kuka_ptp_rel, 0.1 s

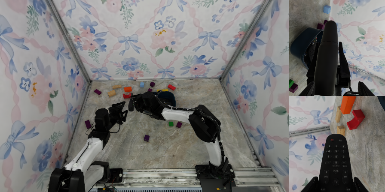R joints 47 121 83 16 1 96, 415 138 143, 64 66 -39, -34 -20 -92, 45. L joints -9 60 25 19 22 -102, 329 187 192, 82 -51 -25, 37 13 92, 62. Camera -118 68 882, 61 0 -80, -3 -100 -2

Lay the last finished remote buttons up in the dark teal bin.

R: PTP_REL {A1 -1.20, A2 -0.51, A3 -0.49, A4 0.28, A5 -2.57, A6 -4.22}
R: GRIP(0.0)
L: PTP_REL {A1 1.25, A2 0.38, A3 2.93, A4 -6.14, A5 0.92, A6 0.61}
L: GRIP(62.2)
